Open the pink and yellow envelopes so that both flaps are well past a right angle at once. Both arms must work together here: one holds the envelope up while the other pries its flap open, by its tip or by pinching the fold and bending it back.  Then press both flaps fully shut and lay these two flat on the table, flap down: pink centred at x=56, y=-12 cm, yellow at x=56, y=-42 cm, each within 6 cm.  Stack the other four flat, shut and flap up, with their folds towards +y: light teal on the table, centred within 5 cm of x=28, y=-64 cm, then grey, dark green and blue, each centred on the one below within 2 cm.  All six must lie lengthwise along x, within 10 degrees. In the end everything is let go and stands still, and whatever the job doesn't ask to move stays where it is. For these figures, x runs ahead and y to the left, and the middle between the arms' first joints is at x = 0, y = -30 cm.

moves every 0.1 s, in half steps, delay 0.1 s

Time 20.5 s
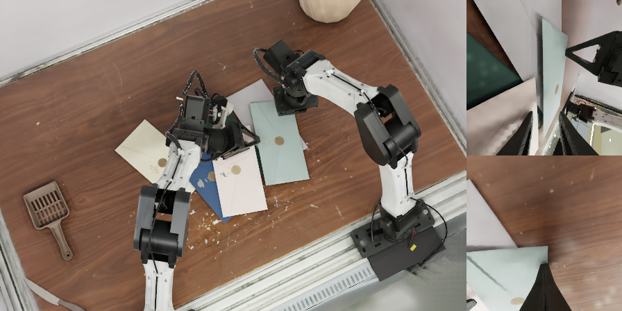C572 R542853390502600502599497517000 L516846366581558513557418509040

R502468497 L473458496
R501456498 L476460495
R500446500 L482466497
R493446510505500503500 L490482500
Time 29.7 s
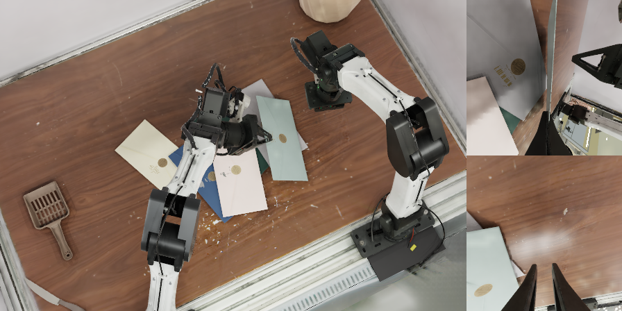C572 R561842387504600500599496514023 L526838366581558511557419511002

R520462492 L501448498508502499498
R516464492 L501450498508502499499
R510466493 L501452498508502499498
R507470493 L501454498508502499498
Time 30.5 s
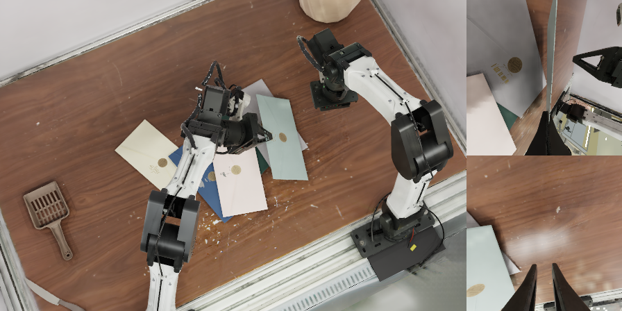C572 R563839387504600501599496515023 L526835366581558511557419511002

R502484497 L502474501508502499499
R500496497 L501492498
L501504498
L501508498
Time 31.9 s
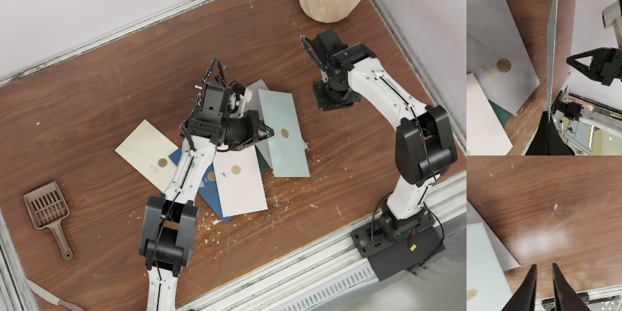C572 R564835386504600501598496518023 L529830367582556514556417507002

R514426500500482503500 L563496515497488493499
R527428490499480502500 L560500526497484493499
R540432482497478500500 L560506536499480492499
R549422483497474500500 L573510542499478492499
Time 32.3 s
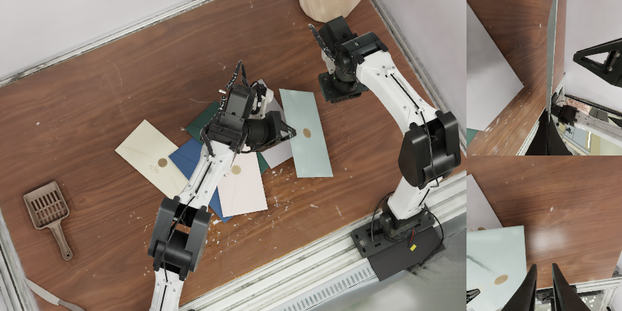C572 R567825387503600502596497527023 L540828367583553516553415508002

R535436488499480502500 L557510534497484493499
R538454485499478502500 L566508532499484492499
R544474483497478500500 L566508535500482490499
R559480483496478502500 L579512541501480488499
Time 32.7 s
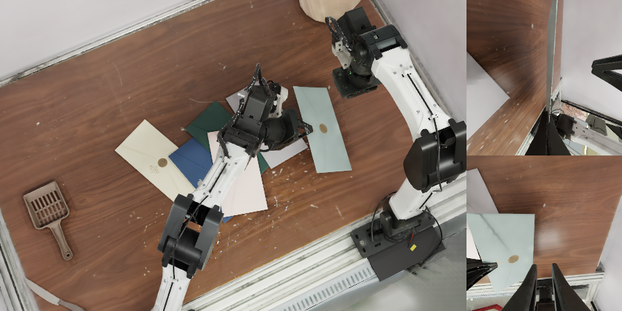C572 R574817386502600502594497535023 L551828369584551521550414510002

R542484486497482500500 L559514535499482492499
R520490485497486500500 L558524532499482492499
R502498487497490500500 L559532535500482490499
R498500489497492500500 L570538540503480490499
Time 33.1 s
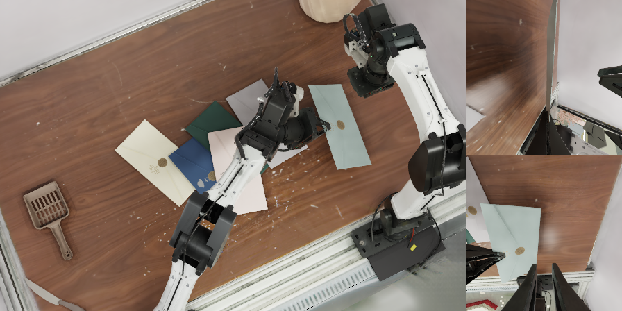C572 R580815386502600502592497539023 L562831372584548525546412512002

R497500490 L556536535501482491499
R497498490 L541544525500486493499
R499498492 L525544527500486493499
R497498493 L512540531503488492499
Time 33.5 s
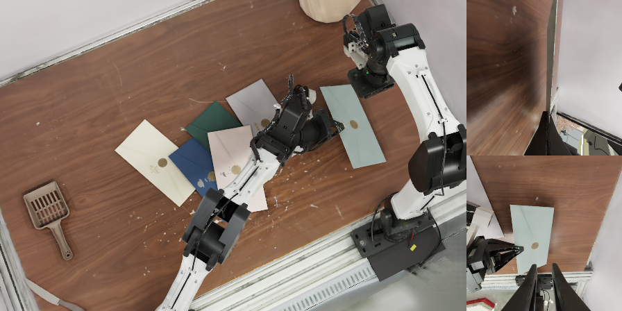C572 R580815385502600502591498541023 L570839373584546529544411514002

R498498496 L505542528502490494499
L501530523501492496499
L500520517502492497499
L498514516502494497499
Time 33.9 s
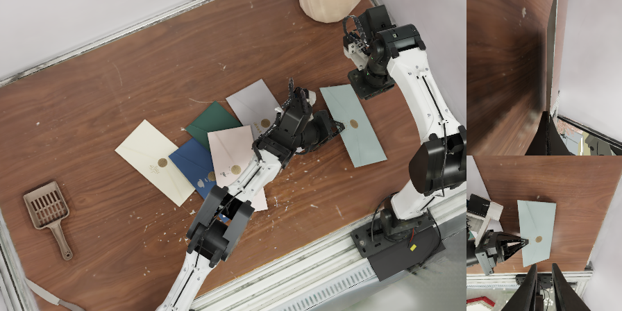C572 R580815385502600501591498542023 L571842375584545530543411515002

L500512514500494497499
L497516510498494499514
L497518510498494499505
L497518510
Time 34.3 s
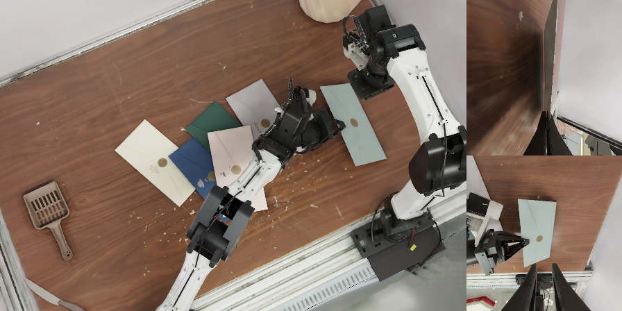C572 R580815385502600501591498542023 L571842375584544532542410514009

L497518508
L497514505
L498506503
hold
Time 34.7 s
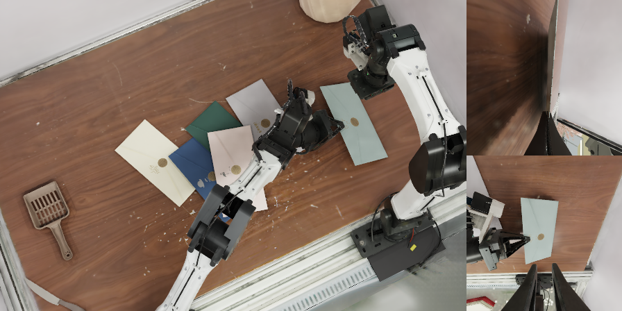C572 R580815385502600501591498542023 L571844376584544533541410515003

L496500502500500500508
L496500499500500500508
L494502498500500500515
L493502495499502502511
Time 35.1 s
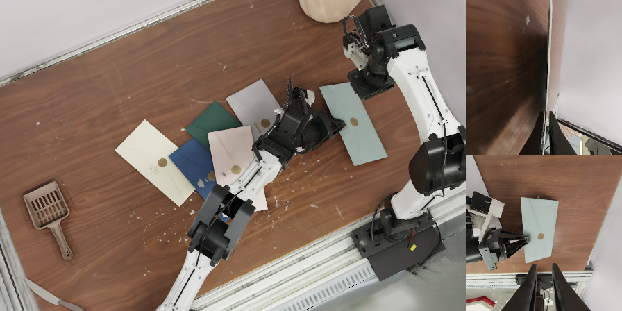C572 R580815385502600501591498542023 L571844376584543533541410515015

L486508492499502502509
L483510490
L469518485
L460514486
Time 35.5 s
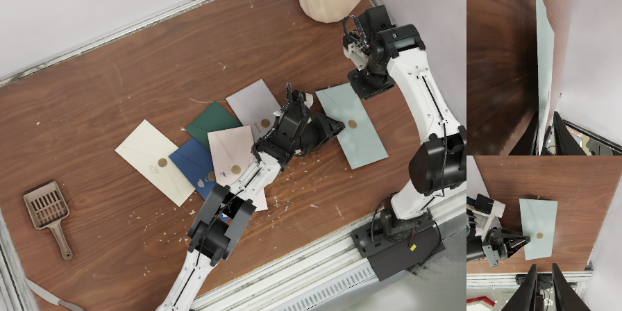C572 R580815385502600501591498542023 L569849374583546532542411518023

L453486486505502496500
L446472483
L444458482
L452446485
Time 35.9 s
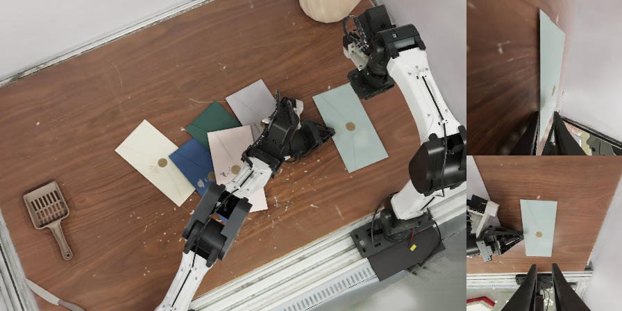C572 R580815385502600501591498542023 L562850372583544533541410518023

L462438485
L476436485506506499500
L485432487507506500500
L488436489506506499500
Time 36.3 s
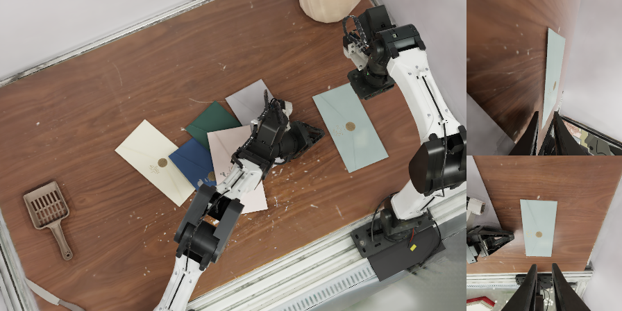C572 R580815385502600501591498542023 L558846371583545533541411518023

L487442488506506499500
L484446488506506499500
L484448488504504501500
L484446488504504501500
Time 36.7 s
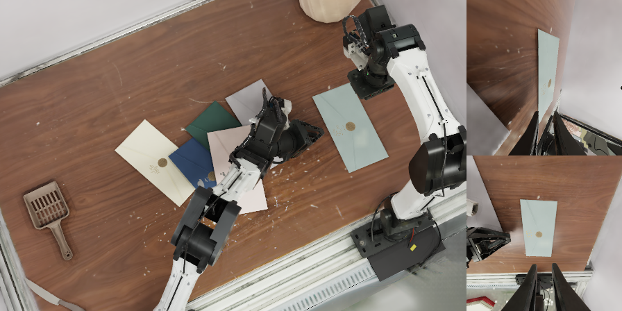C572 R580815385502600501591498542023 L556843370583545533541411518023

L487444488506504499500
L490450490506504499500
L491456491506506499500
L493462493504506498500
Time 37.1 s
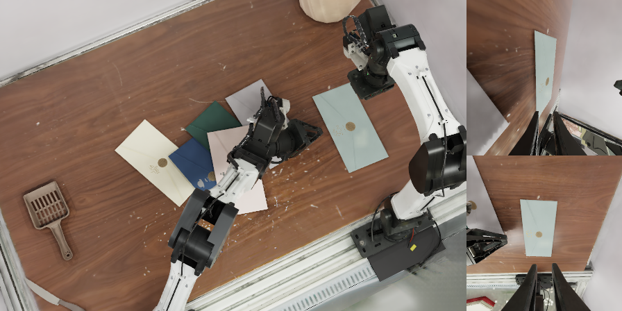C572 R580815385502600501591498542023 L555841370583545533541411518023

L493462493504506498500
L495462494506504499500
L495462494506504499500
L496464495506504499500
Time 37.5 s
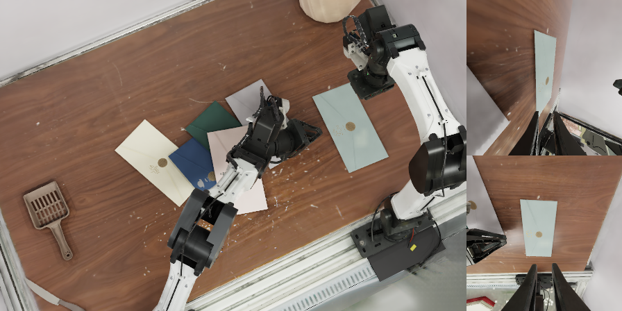C572 R580815385502600501591498542023 L555840369583545532542411517023

L498474496
L500490497
L500506497
L500510497
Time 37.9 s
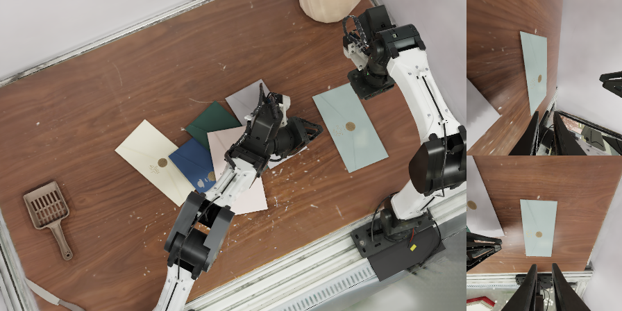C572 R580815385502600501591498542023 L555836369584543532541410514023

L500508500
L500506500
L500506500
L500506500
L500504500
L502504501
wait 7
R474510489500504500500 L471502496499502502500
R449520476500506500500 L441500493498504503500
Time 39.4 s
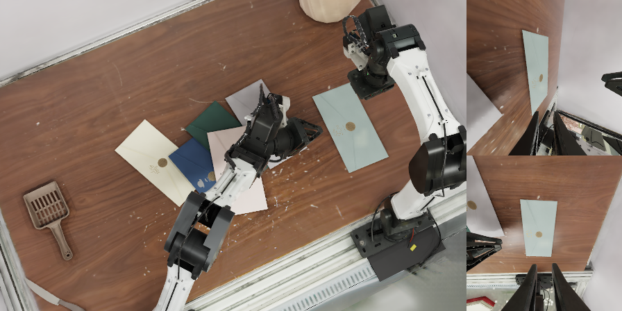C572 R579815385501600502591498542023 L554836369584544532541410515023

R430530464500510500500 L414498486498506506500
R453520473502512501500 L432482488502506504500
R455514477504516501500 L437462485506508502500
R449514476506518502500 L440458481506512502500
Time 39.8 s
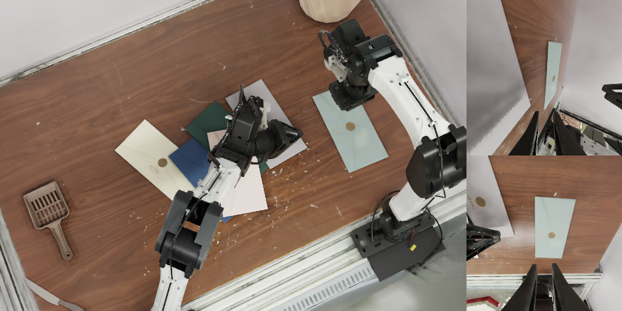C572 R569820380502600500591498541023 L541840369582547532544412518023

R433520467504518501500 L428470470502514504500
R450516474504514501500 L443476476502512504500
R454516479504518501500 L435484478502510504506
R449520476502520501500 L434486472499512504506
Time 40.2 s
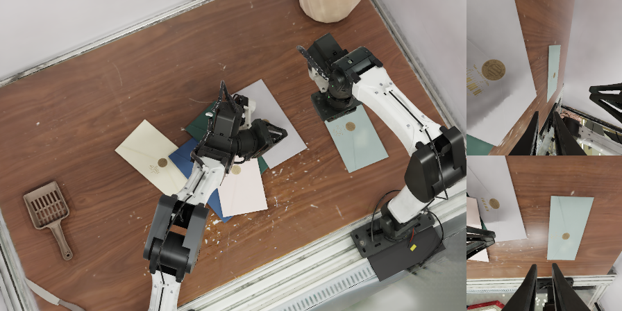C572 R558823374501600501593499538023 L530838368582549529547413516027

R436526469502520501500 L421486466499514504500
R451522475500514500500 L442480471500512503500
R452528478500518497500 L437480472500512503500
R447534474500518497500 L436484469500514503500
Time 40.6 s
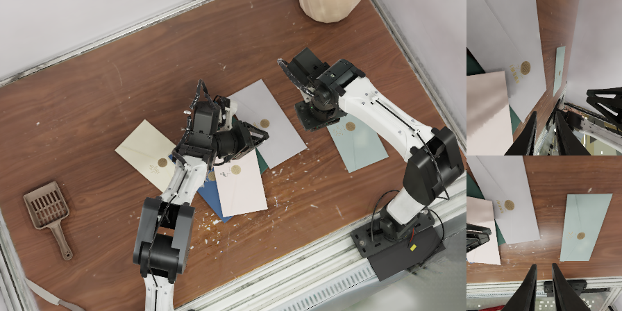C572 R549825369500600502594499534023 L518838366582551526549414515029

R434542468498518496500 L425488464499516504500
R451534475500514497500 L443486469500512503500
R454534482500518497500 L438484470500512503500
R449534478500520497500 L439482469500514503500
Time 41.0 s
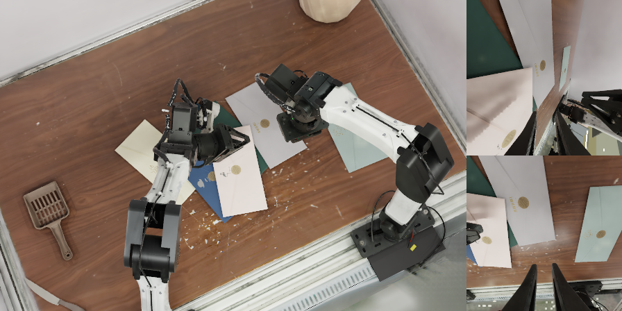C572 R540829364500600501595499531023 L508839364581554524552416514029

R437540472500520497500 L427482468500516503500
R449532478500514497500 L444476475502512501500
R449528486501516498500 L442482478502512501506
R448524490503516500500 L451492472499512502506
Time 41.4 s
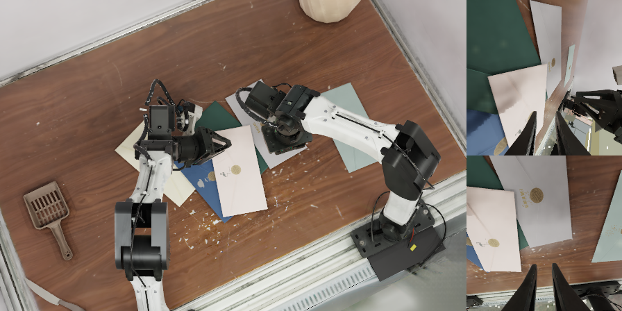C572 R532835359502600499596498527023 L496840362580556521554417513031

R445524488504514501500 L453494473497512500500
R449526486503512500500 L456498476497512500500
R460520491503512500500 L460504476496510499500
R470514501503512500500 L476508478494510498500
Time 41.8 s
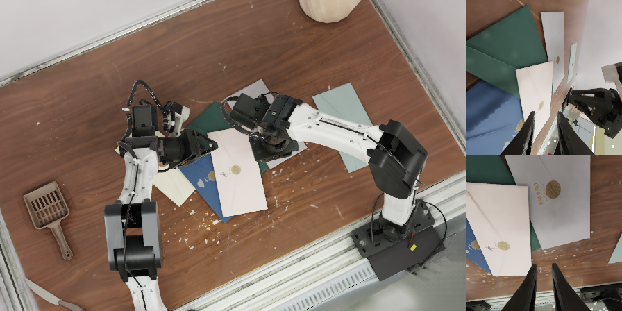C572 R524839355502600500597498522023 L488839360579558520557418508034

R476512503503510500500 L486510478491508496500
R480512500503508500500 L491508481492506494500
R480512500503508500500 L492506484493506495500
R480512500503506500500 L492504487493504495500
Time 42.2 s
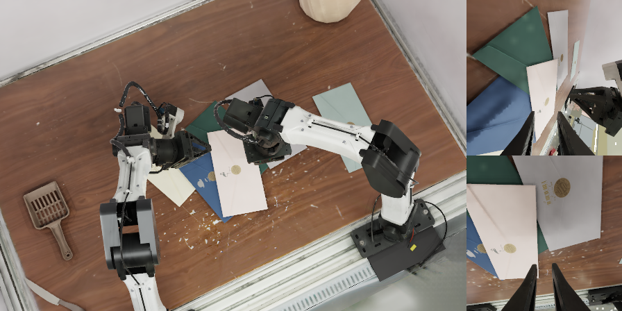C572 R521840354502600500598498520023 L486840359579558518558419507034

R480512500501506498500 L493504490493504495500
R482512502501506498500 L493504490493504495500
R484512501502506497500 L494502488493504495500
R489508502 L497502488492502494500
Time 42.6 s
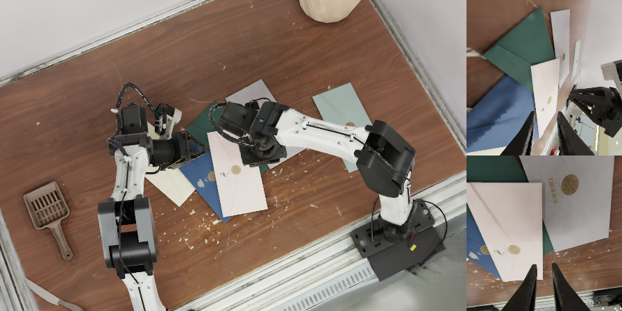C572 R519841353502600500598498519023 L484841359579558517558419506034

R492506504 L500500490492502494500
R495504507 L504500491492502494500
R500504507 L503500492492502494500
R500504507 L504500491492502494500
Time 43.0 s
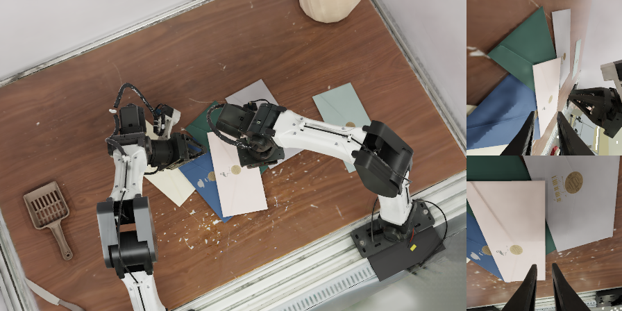C572 R518841353502600500598498518023 L484841359580558516558419506034

R500504507 L503500492493500495500
R500504507 L502498494
R502504504 L501498496
R505502503
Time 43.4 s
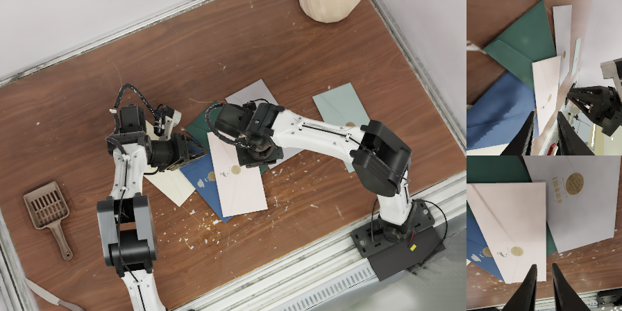C572 R518842354502600500599498517023 L484841358581557515557418508034

hold
hold
hold
hold
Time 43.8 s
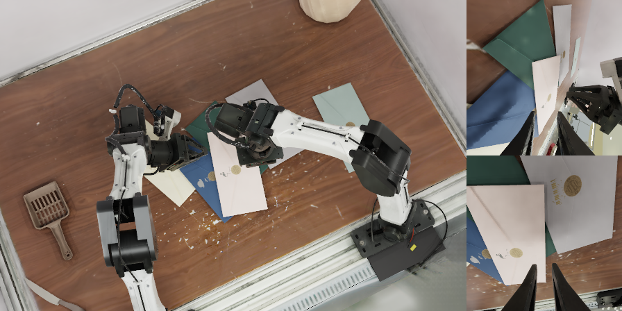C572 R518842354503600501599497517023 L484841358581557515556418508034

R502512497500500500495 L501502498
R503524495499500502495 L503502500
R506538495500498500491 L506504499
R507550493500498500494 L507504500
R501548496 L509506501
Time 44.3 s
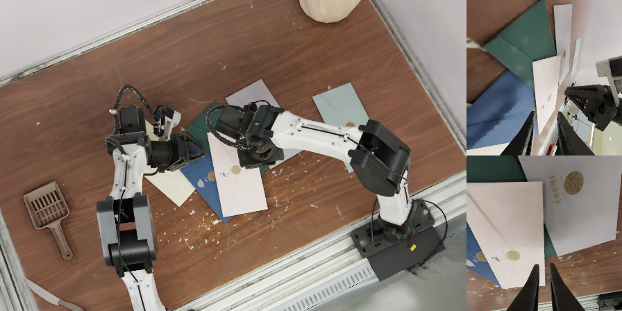C572 R519846353503600501599497517013 L484841357581557515556418509034

R497546498 L509506501
R496534499 L509504501
R497530498 L509506501
R500528497 L510506503
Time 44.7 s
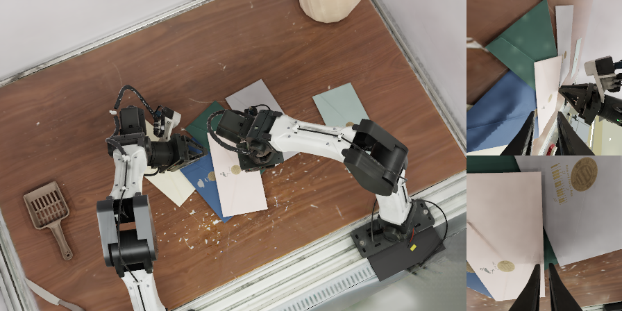C572 R518850354502600501599497517013 L484842358581557515556418510034

R502528497 L512506501
R503526495 L514506500
R503520495 L517508500
R503518495 L517508500
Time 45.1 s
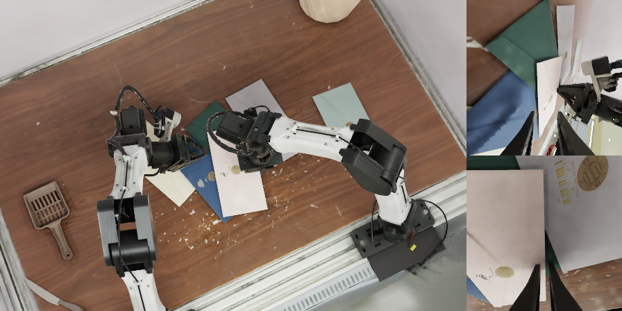C572 R518852354502600502599498517013 L485842358581557515556418510034

R503518495 L517508500
R503518495498498499493 L514508500
R503518495498498499493 L514508500
R507518497497500498491 L514508500
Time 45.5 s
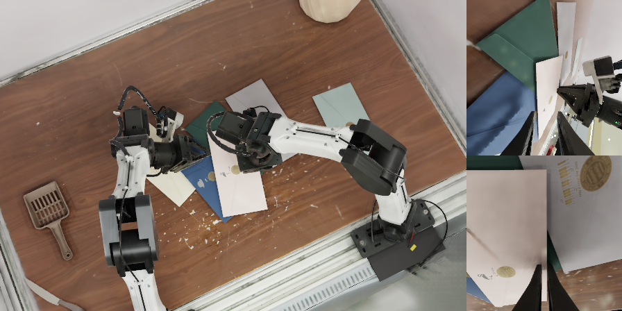C572 R518852354502600502599498517005 L486843358581557515556418510034

R505518496497500498495 L513508499
R503516495 L510506500
R503514495 L509504501
R503514495 L509504501
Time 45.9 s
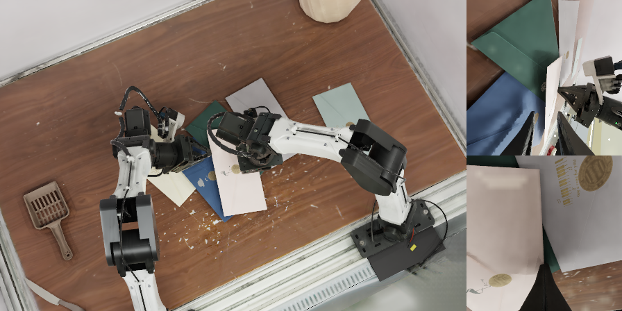C572 R518852354502600502599498517000 L486843358581557515556418510034

R503514495 L507504500
R503514495 L507504500
R503514495 L503504500
R502514497 L500504500
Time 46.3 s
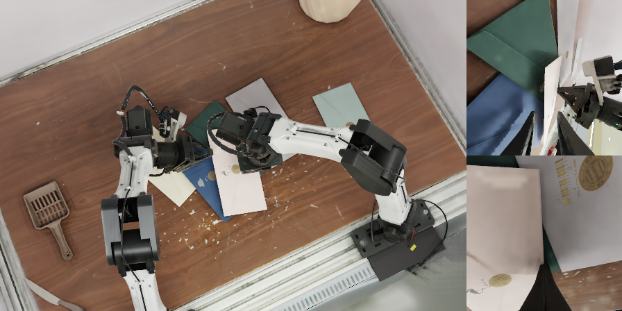C572 R518852354502600502599498517000 L487843358581557515556418509034

R503514495 L498504499
R503514495 L498504499
R503514495 L498504499
R502514497
R503514495
R503514495
R503514495 L509510501
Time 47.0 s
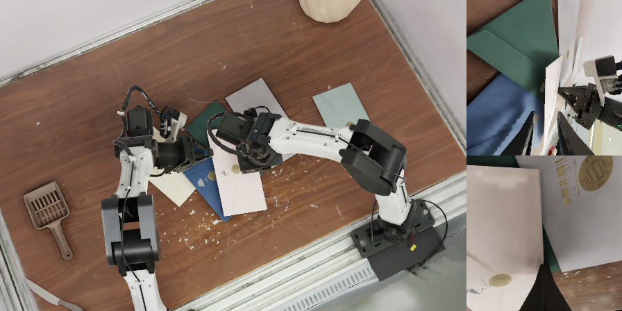C572 R518852354502600502599498517000 L487844358581557515556418509034

R503514495 L519518501
R503514495 L535516503
R503514495 L546512508
R503514495 L543506511
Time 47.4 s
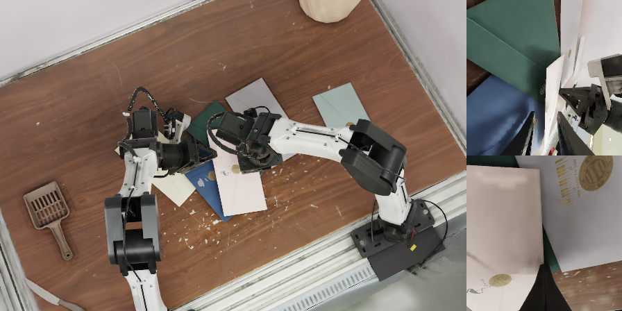C572 R518852354502600502599498517000 L492846357581557514557418509034

R503514495 L537504514501500498500
R502514497 L516492512500498500484
R503514495 L503480510500498500484
R503508495 L499472509501498498479
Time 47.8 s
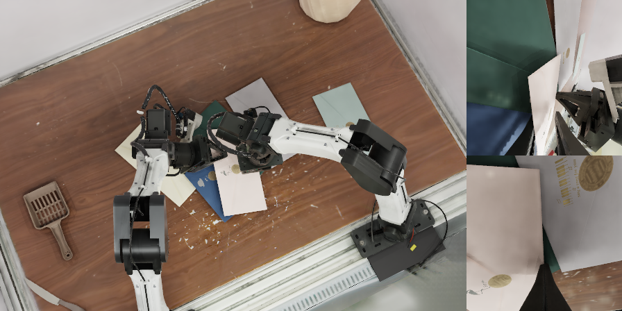C572 R518852354502600502599498517000 L496846358580558513557419510019

R503500495 L501464508502500497488
R513488495496500499514 L505458511504500498487
R523474495496500499507 L506458512506500499491
R542456496497500500509 L502466504501498506500
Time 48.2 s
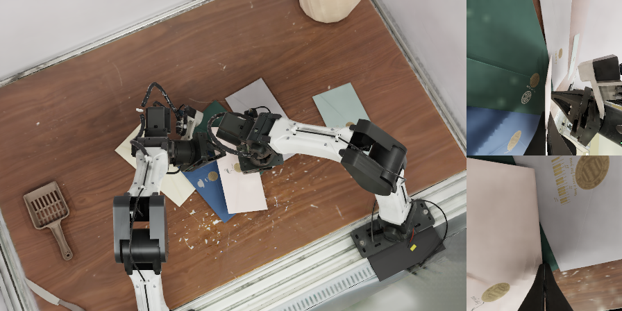C572 R519853353504600502598496517009 L498842359582555514554416507002

R561438494 L497470498498498506500
R551438497 L500464500
R531430498511490505500 L500442500506500502500
R512432494522480504500 L499422502509500501499
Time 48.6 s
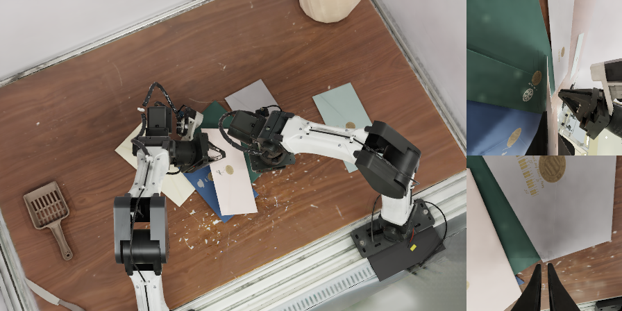C572 R526847353503600502599496517010 L497844357581558512556418512002

R505432493533472499505 L490414503510496500499
R496428492540468499505 L484416508510492500499
R493428495546466498506 L469430510507486497499
R494428501548468498500 L457444509504484498499
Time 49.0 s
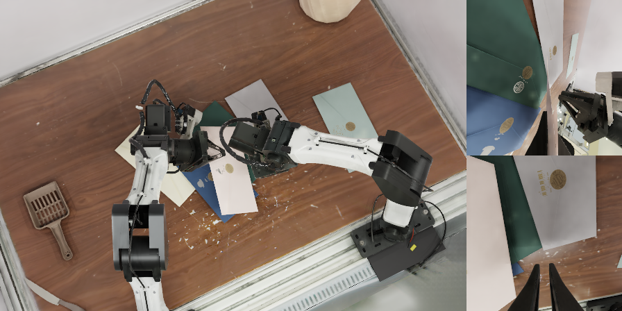C572 R525840349503598521594491533017 L496836357581557514556418512002

R490430503550470499505 L445452508501480498499
R487432505552470500500 L446456503501480498499
R485434504550470502500 L451456500501480498499
R482432502550470502500 L453456501501482498499
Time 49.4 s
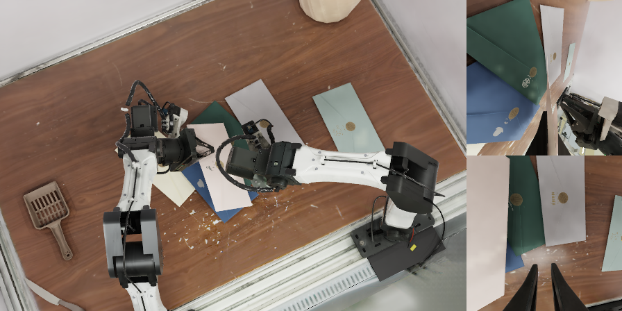C572 R523835347500592539588481544021 L489833357579558520554418520002

R476432500552470503505 L452454505502482497499
R472430497554470504505 L449454506504482498499
R471436496553470506506 L452456502501480498499
R469436495553470506500 L454454499501480498499
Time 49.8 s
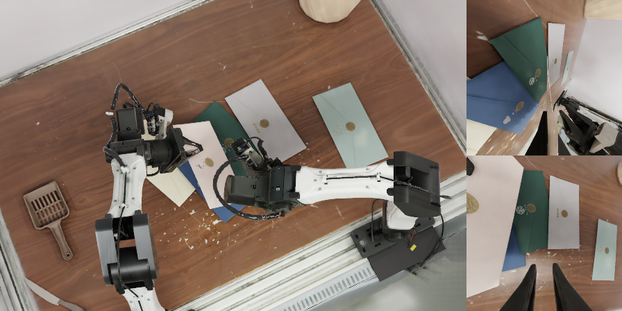C572 R518831343493581558578469554027 L482831358578557526552418526002

R467438494551470507500 L454454502501482498499
R461438492553470508500 L452454502503482500499
R460440491553472508505 L452456502503480500499
R458440490552472510505 L450454501503480500499
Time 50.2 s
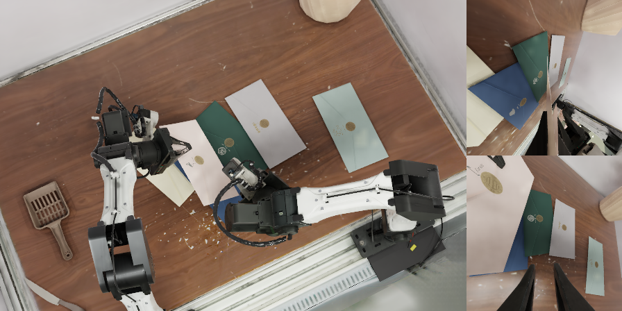C572 R514828340482567572567455559030 L475829359575557532548419532002

R455444487552472510506 L453454501503480500499
R456448486552472510500 L452456502503482500499
R453450483552472510500 L450458501503482500499
R451452480552472510500 L448458500501480498499
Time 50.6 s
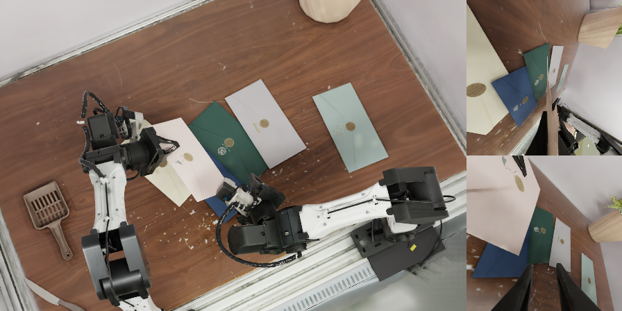C572 R509827336469550581556441558036 L468826359573557538544419538002

R449452478549472510505 L461458499503484500499
R447454477546472511505 L476460500504490501499
R456454486535482513500 L488464499506494502499
R457450484528484515500 L493470500506496502499
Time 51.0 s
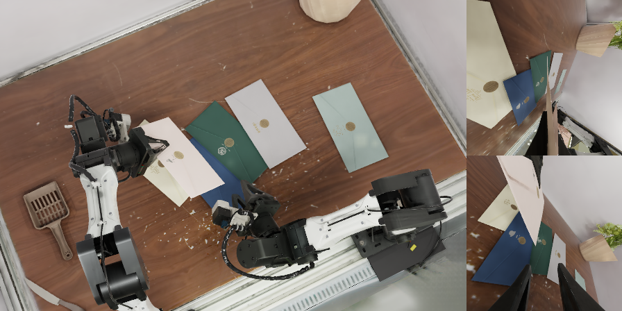C572 R504828332456532584545427552040 L464825359571557541541419542002

R459448485524486517500 L493470500506496502499
R466454483521488515500 L493470500506498502499
R470458483520488514500 L493470500508498503499
R475458487515492513500 L493472500506498502499
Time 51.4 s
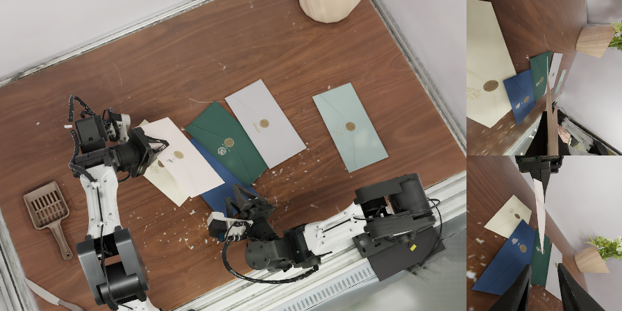C572 R500827330449522583541422546040 L464823359570557542541419542001

R477458488515490513505 L494480501
R477462488517488514505 L497492500
R478466486518486513500
R482466487512488514500
